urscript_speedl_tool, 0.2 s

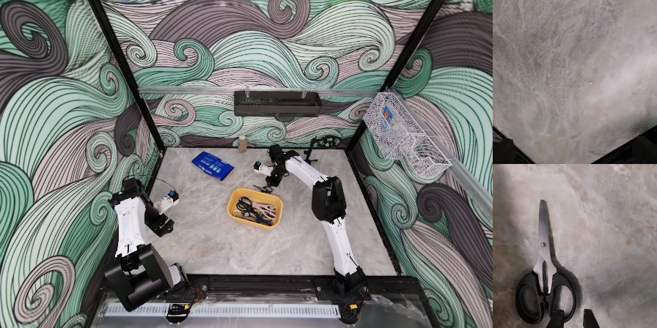R 129 850 584, -23 96 14, 48 -1 88, 14. L -323 755 328, 10 99 14, 79 1 -61, 88. Camera 893, 1 77 64, 100 -1 0

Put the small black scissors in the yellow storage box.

speedl(in_tool([0.002, 0.002, -0.001, 0.00, 0.00, 0.00]), a=5) # right
rq_move(215) # right
speedl(in_tool([0.000, 0.000, 0.000, 0.00, 0.00, 0.00]), a=5) # left
rq_move(1) # left
